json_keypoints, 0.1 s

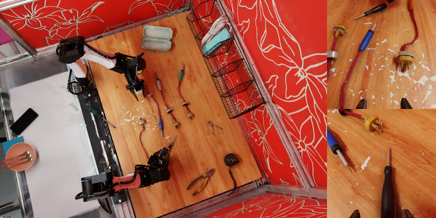R 295 -241 47, 60 55 -59, 66 -75 -2, 43. L 272 82 93, 9 -86 -50, -99 -10 0, 35. Camera 246 -350 1400, 9 24 -97, 94 -33 1
{"right": {"points": [223.3, -306.7, 118.2, 273.7, -217.5, 48.0, 315.9, -265.0, 46.8]}, "left": {"points": [261.6, 185.7, 153.2, 245.1, 79.6, 93.0, 299.8, 85.4, 93.0]}}

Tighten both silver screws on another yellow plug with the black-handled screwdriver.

{"right": {"points": [226.0, -308.7, 115.8, 279.7, -221.7, 45.4, 319.8, -270.2, 44.3]}, "left": {"points": [269.7, 254.7, 156.2, 251.8, 148.5, 95.7, 310.5, 155.6, 94.6]}}
